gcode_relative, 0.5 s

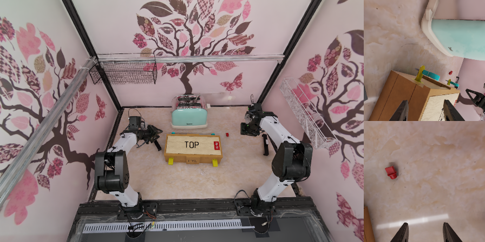R 384 -327 130, 28 -3 -96, -18 -98 -2, 40. L 396 208 131, 46 -63 -62, 36 -51 78, 39. Camera -128 71 888, 64 -1 -77, -2 -100 -1

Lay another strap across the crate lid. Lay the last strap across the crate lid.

T1 G91 G1 X-2.8 Y-59.9 Z-9.9 A-0.6 B-1.8 C-2.4 S40.0
T2 G91 G1 X10.3 Y8.0 Z-9.5 A8.6 B4.5 C1.4 S40.2
